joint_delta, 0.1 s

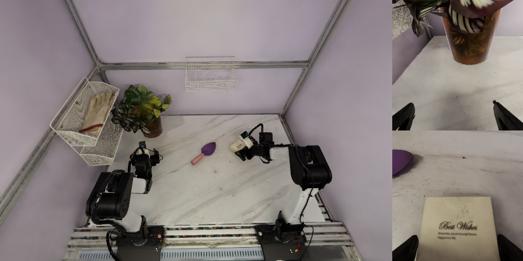R joints 1 110 53 7 -27 -28, 437 -215 30, 55 47 -69, 64 -77 -2, 92. L joints -3 91 20 51 -17 1, 382 335 99, 91 25 -34, 23 -97 -11, 92. Camera -117 63 888, 63 -1 -77, -2 -100 0

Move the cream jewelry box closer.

R499501490517503505500
